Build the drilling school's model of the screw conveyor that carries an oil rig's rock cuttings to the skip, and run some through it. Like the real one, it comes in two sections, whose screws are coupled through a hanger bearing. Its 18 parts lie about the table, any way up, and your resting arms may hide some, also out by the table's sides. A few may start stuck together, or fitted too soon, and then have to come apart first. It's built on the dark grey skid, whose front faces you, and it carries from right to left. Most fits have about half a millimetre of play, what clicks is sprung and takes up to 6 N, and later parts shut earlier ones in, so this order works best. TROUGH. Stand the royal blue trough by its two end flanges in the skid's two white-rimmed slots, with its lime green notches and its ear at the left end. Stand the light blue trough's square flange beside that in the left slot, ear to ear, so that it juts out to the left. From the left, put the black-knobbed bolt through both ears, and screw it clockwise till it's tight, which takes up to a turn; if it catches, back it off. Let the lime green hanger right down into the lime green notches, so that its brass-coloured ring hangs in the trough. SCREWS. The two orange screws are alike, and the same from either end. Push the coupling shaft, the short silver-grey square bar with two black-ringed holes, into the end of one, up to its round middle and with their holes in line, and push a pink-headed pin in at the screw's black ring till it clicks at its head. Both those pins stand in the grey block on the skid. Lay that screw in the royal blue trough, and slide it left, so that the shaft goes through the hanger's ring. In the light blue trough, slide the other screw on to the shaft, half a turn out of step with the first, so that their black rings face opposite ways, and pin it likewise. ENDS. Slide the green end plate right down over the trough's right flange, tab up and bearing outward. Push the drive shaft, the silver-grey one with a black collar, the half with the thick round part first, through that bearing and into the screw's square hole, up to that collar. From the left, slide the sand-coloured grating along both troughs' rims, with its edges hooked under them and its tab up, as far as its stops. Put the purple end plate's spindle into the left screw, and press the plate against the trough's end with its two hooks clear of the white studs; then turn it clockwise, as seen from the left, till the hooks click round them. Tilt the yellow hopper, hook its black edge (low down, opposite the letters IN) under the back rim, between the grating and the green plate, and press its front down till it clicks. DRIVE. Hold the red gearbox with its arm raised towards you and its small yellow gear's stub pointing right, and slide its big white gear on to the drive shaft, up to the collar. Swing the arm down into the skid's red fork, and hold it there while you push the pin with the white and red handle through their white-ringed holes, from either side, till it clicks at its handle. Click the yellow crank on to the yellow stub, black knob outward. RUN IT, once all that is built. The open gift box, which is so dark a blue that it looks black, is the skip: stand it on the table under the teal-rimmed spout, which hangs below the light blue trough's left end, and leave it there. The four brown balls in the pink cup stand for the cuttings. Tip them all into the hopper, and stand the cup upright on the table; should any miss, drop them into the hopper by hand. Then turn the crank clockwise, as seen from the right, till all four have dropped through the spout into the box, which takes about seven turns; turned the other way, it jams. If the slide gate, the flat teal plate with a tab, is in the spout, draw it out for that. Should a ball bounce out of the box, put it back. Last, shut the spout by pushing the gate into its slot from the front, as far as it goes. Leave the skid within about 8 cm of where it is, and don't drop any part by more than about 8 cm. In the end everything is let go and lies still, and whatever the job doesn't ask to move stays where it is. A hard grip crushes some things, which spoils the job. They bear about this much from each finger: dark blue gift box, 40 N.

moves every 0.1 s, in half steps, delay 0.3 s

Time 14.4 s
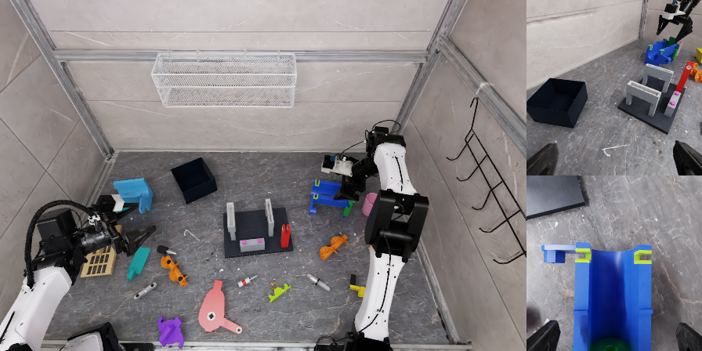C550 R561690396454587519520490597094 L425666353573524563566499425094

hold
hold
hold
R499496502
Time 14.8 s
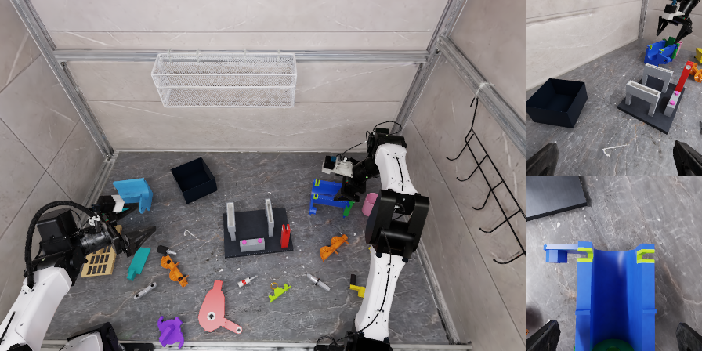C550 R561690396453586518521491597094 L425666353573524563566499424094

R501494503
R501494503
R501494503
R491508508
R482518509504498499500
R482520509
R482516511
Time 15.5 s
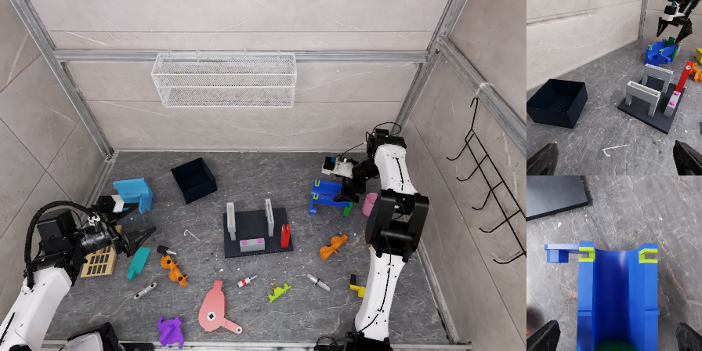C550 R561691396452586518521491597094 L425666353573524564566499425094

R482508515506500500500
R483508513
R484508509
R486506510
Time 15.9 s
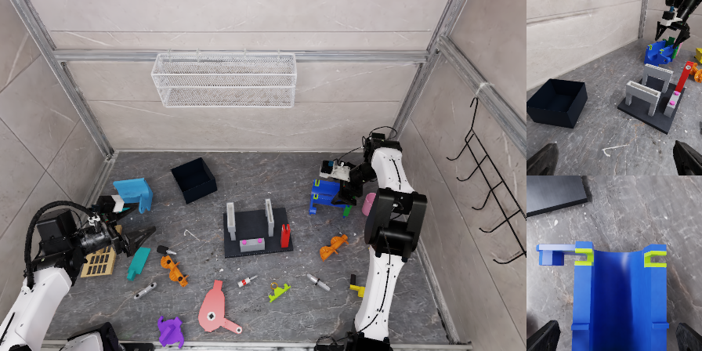C550 R560695396452586518520491598094 L425666353573524563566499425094

R487508508
R486506510
R485508507
R487504506
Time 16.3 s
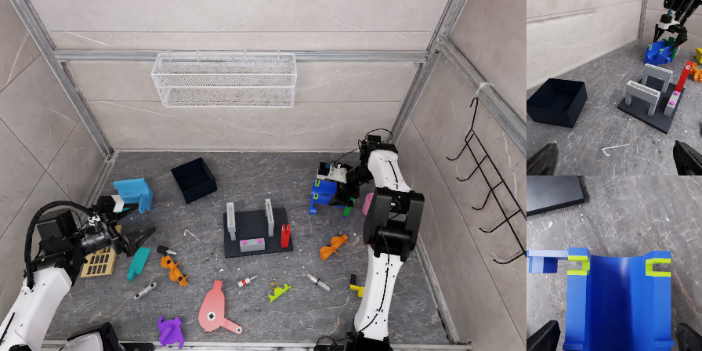C550 R558698397452586518520490598094 L425666353573524563566499425094

R490500505
R492498504
R495496502
R495496502
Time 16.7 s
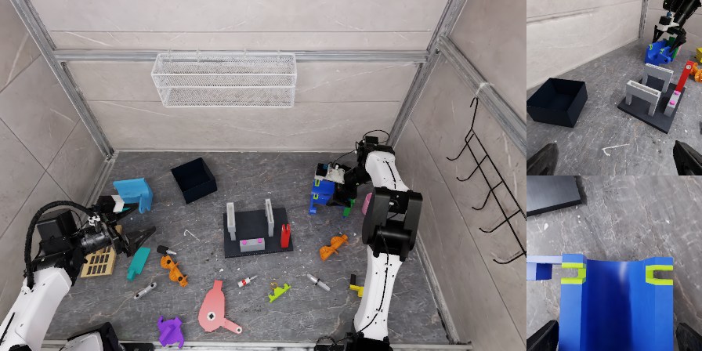C550 R557700398452586519520490597094 L425666353573525564566499425094

R493496502
R493496502
R496496501
hold
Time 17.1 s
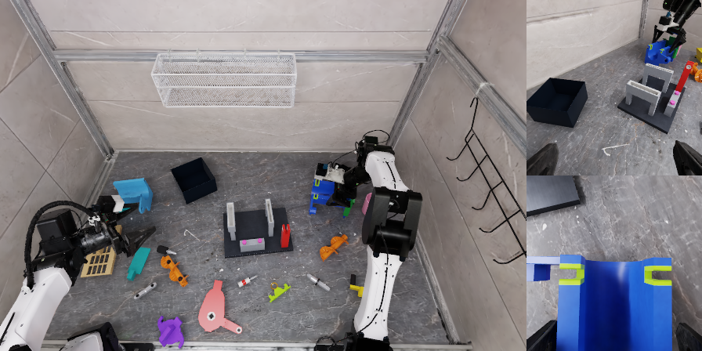C550 R557700398452586519520489597094 L425666353573525564566499425094

hold
hold
hold
hold
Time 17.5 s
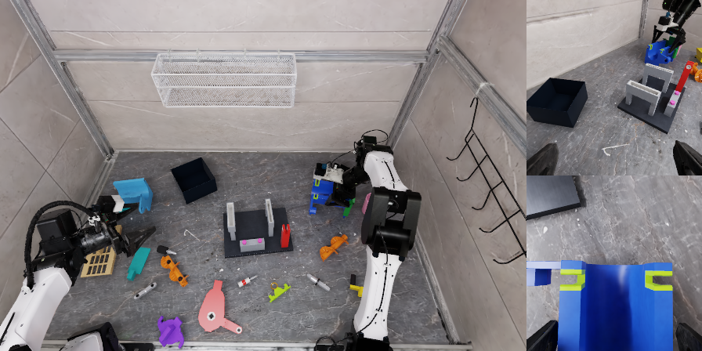C550 R556700398452586519520490597094 L425666353573525564566499425094

hold
R502498501500500500460
R502498501500500500460
R502498501500500500460
R499498502500500500460
R499498502500500500460
hold
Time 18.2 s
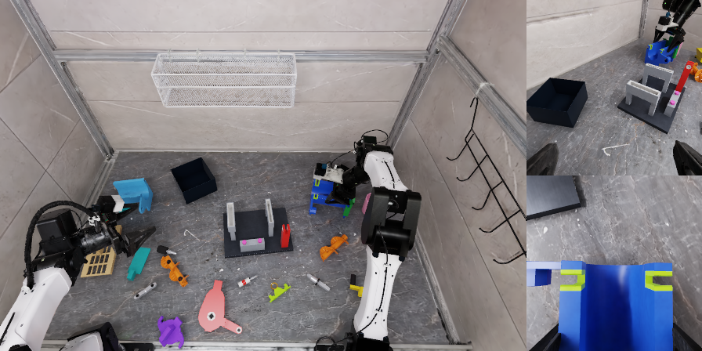C550 R556700398452586519520490597078 L425666353573525564566499425094

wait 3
R500468500
R498440499
R468418489503496499490
R437414474500492500490
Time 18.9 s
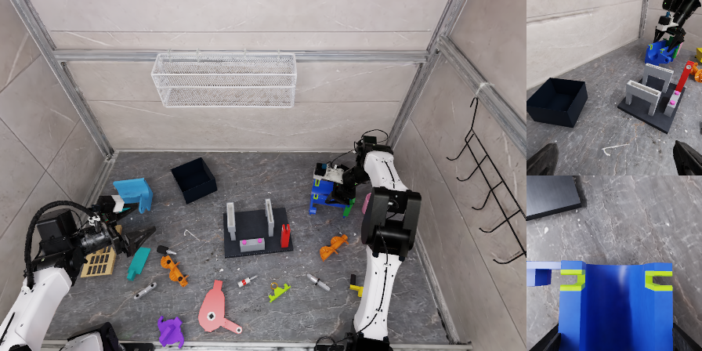C550 R556700398452586519520490597078 L425666353573525564566499425094

R404416454496488501490
R387404449498486499490
R387396453503486499490
R393396453505488498490
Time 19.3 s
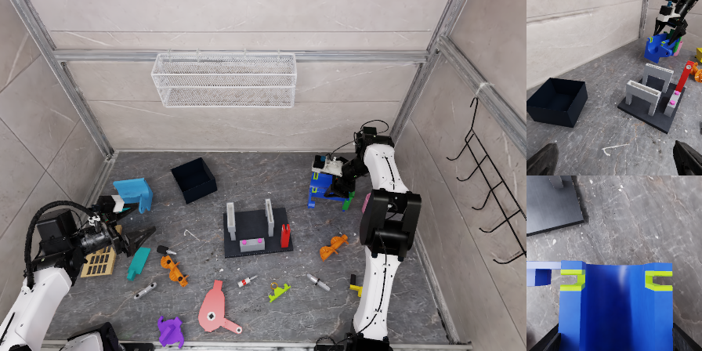C550 R554691398452586520519489597078 L425666353573525564566499425094

R407418458503490497490
R419440460501492498490
R426456464501492498490
R455470476
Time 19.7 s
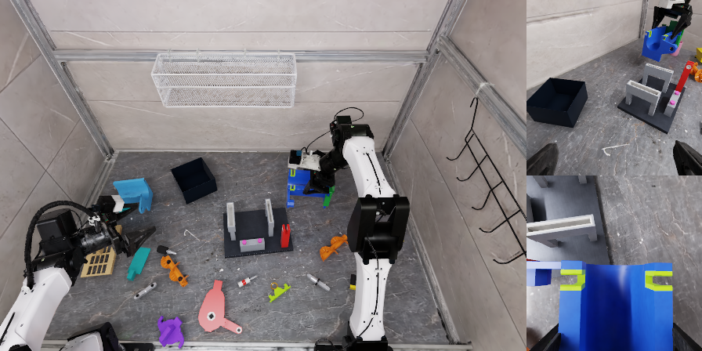C550 R532677391449585513508490599078 L425666353573525564566499425094

R452472479503496497490
R444472479505496498490
R426472475508492496490
R443474481509494499490
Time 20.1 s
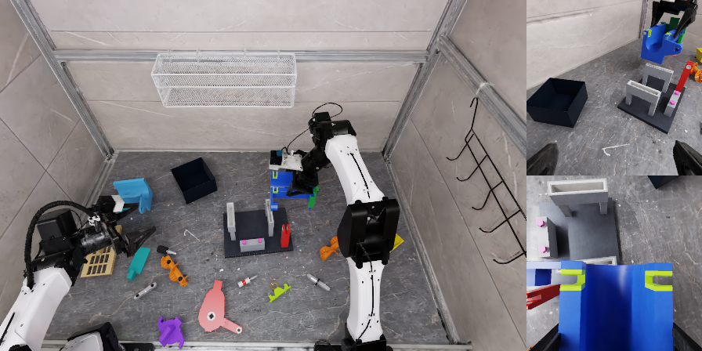C550 R520673386449585508502492600078 L425666353573525564566499425094

R441478480509494499490
R441484482511496499490
R436490482511496499490
R447494488511496499490
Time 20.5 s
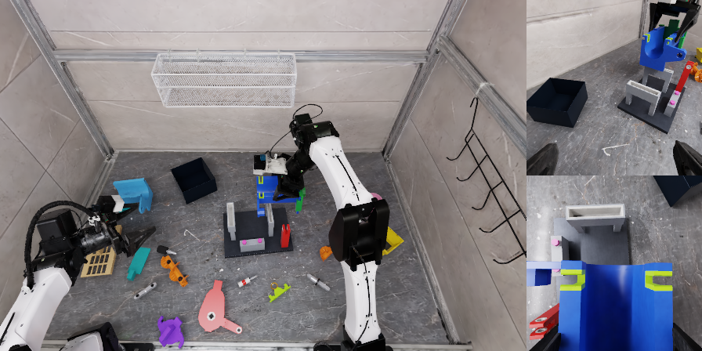C550 R509672381450586503497494600078 L425666353573525564566499425094

R451494490508496501490
R461494497510498501490
R466496499508498501490
R470498500508498501490
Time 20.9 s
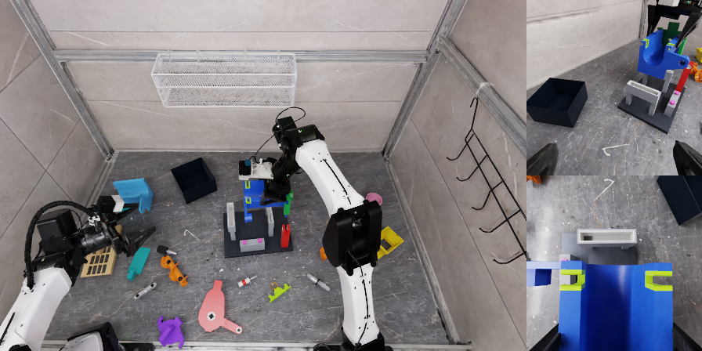C550 R499672377450586501492494599078 L425666353573525564566499425094

R473498499508498501490
R475500500508498501490
R478500503508498501490
R480502504507500498490
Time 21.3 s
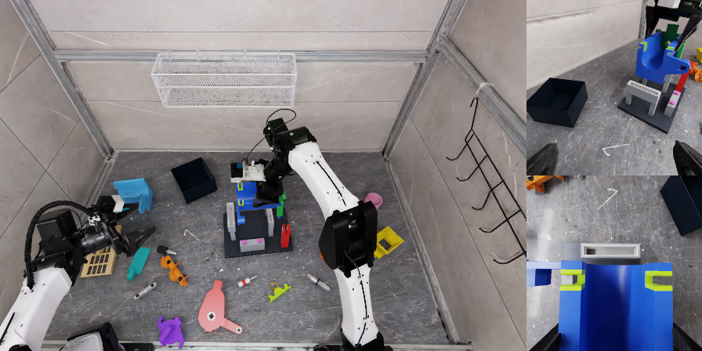C550 R494672376449586501491493599078 L425666353573525564566499425094

R480502504507500498490
R480502504507498498490
R485500507508498501490
R490500511508500501490
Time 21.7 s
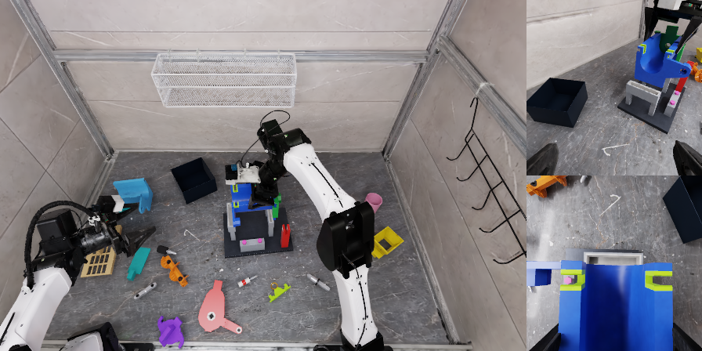C550 R491673374449586501489493599078 L425666353573525564566499425094

R494500513508502501490
R495502513506502500490
R496502511506500500490
R496502511506500500490
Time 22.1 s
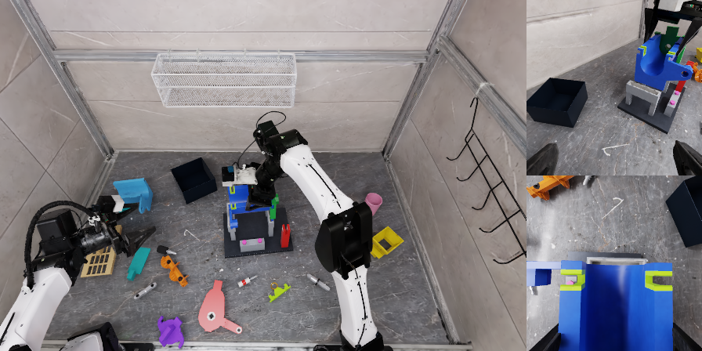C550 R489673373449586500488493599078 L425666353573525564566499425094

R497502509506500500490
R497502508
R497502503
hold
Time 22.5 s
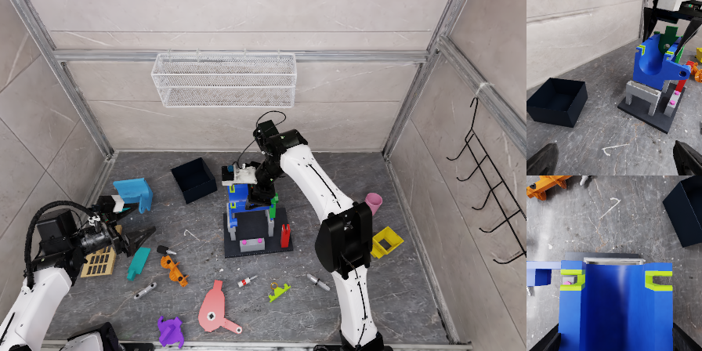C550 R489672374449586502489492599078 L425666353573525564566499425094

hold
hold
hold
hold
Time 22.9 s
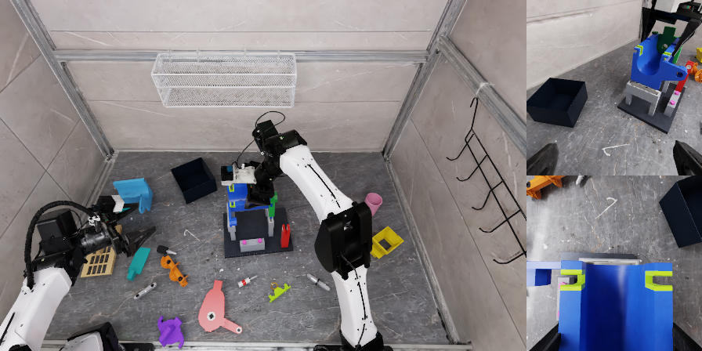C550 R488673375449586503488489599078 L425666353573525564566499425094

R504506501
R505510504501500503490
R505510504
R503502503
R501492503
R502490501
R502488501
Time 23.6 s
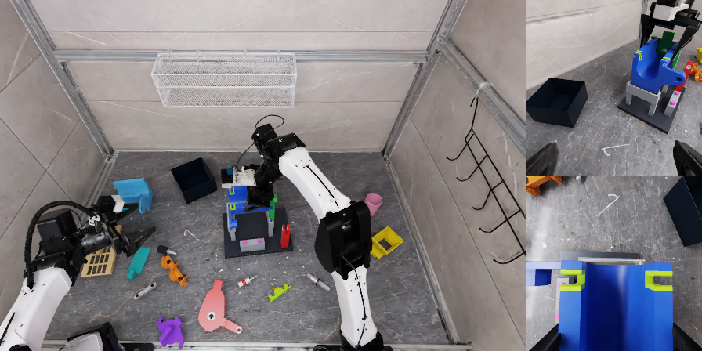C550 R488676375450586502488491599078 L425666353573525564566499425094

R502488501
R499486502505500504490
R501488498
R503490497
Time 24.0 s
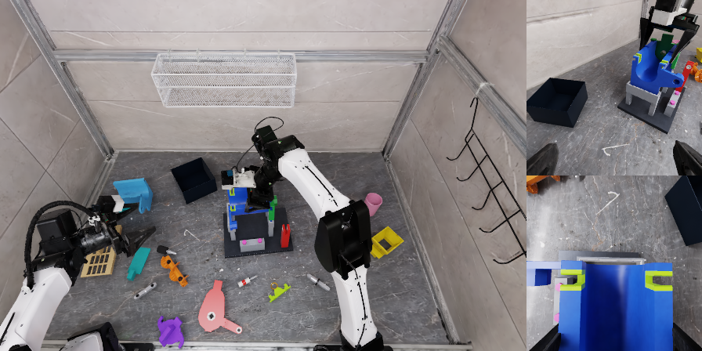C550 R488678375450587502488491599078 L425666353573525564566499425094

R504488499
R504482499
R503480499
R503480499
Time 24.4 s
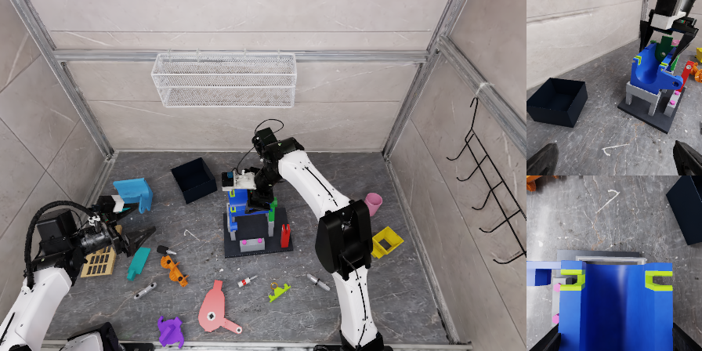C550 R488680375450587502488490599078 L425666353573525564566499425094

R503480499
R503478499
R503480499
R501486498
R500496500
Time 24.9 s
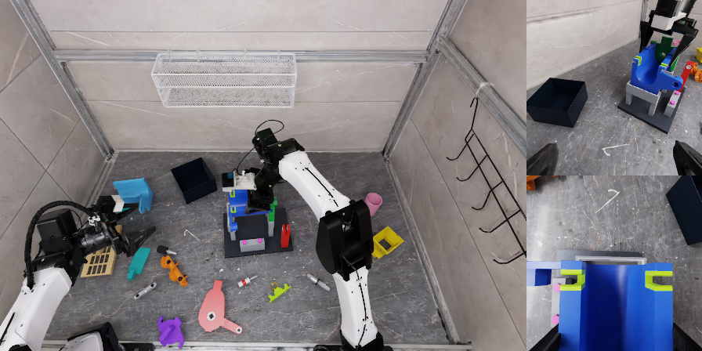C550 R488680375450587503488490599078 L425666353573525564566499425094

hold
hold
hold
R497508501
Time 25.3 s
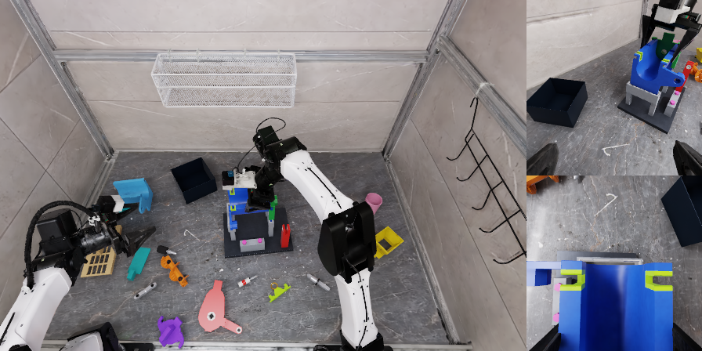C550 R488677375449586505489488599078 L425666353573525564566499425094

R499514504
R499518504
R499522504
R499526504
R501524503498500499490
R499518502
R499510502
R499510502
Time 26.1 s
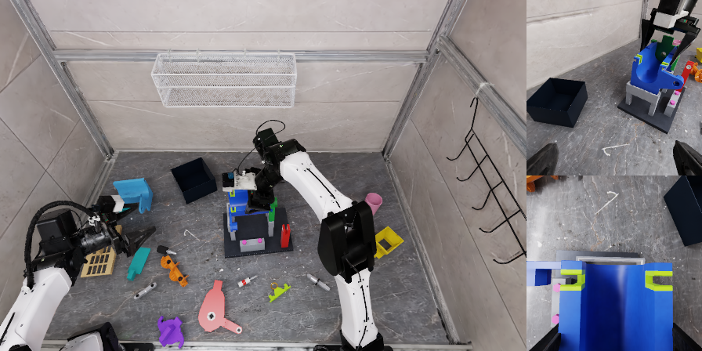C550 R488679375449586504489488599078 L425666353573525564566499425094

R501510503
R499510502
R501508503
R501508503
R499508502
R499506502
R501506503
R500506500
R500506500
